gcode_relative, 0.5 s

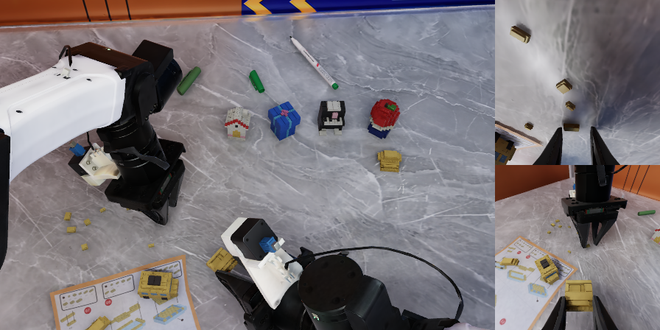R 240 19 86, 59 69 -42, 77 -64 1, 26. L 356 116 21, -13 -18 -97, 92 -38 -5, 28. Camera -13 17 703, 54 -2 -84, -1 -100 2

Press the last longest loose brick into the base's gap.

T1 G91 G1 X0.0 Y0.0 Z0.0 A0.0 B0.0 C0.0 S0.0
T2 G91 G1 X0.0 Y0.1 Z0.1 A0.1 B0.0 C-0.1 S27.6
